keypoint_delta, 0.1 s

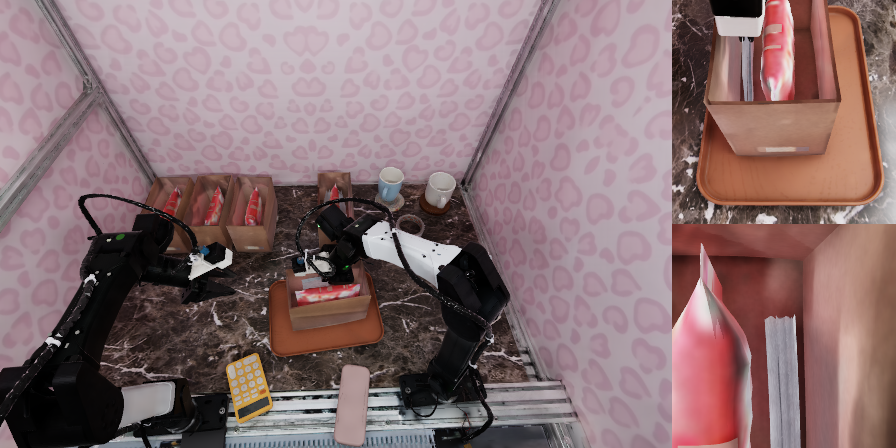R -20 763 408, -37 93 2, -19 -10 98, 5. L -229 649 333, 77 62 11, 14 0 -99, 39. Camera 881, 1 79 61, 100 -1 0

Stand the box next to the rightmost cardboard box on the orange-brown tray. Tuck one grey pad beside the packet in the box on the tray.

R500500500503501487497499513 L500500500501500495500500504
